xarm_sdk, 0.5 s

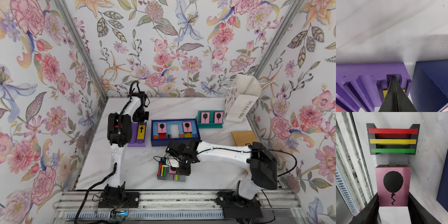R 134 -11 88, 2 12 -99, 100 -8 1, 53. L 454 231 52, -2 0 -100, -1 -100 0, 0. Camera -135 57 881, 64 0 -77, -1 -100 0
right.set_servo_cartesian([133.9, -11.4, 88.0, 179.3, -6.9, 85.5])
right.set_gripper_position(484)
left.set_servo_cartesian([453.7, 230.6, 52.2, 179.9, 1.1, -0.6])
left.set_gripper_position(0)

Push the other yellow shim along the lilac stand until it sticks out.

right.set_servo_cartesian([134.0, -11.1, 88.2, 179.3, -7.0, 85.5])
right.set_gripper_position(363)
left.set_servo_cartesian([432.8, 231.0, 57.2, 179.8, -0.3, -0.6])
